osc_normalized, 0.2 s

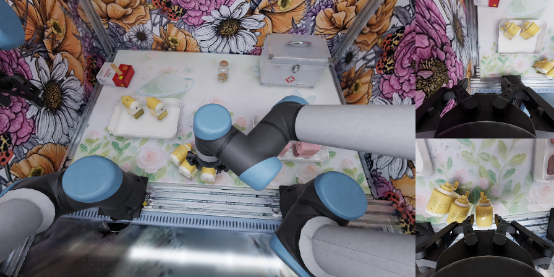R 90 17 84, 0 1 -100, -12 -99 -1, 52. L 160 503 290, 0 0 -100, -1 -100 0, 85. Camera -120 10 689, 47 3 -88, 7 -100 0

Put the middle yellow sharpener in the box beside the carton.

[-0.001, 0.002, -0.013, 0.000, 0.000, 0.000, -0.24, 0.000, 0.000, 0.000, 0.000, 0.000, 0.000, -1.00]
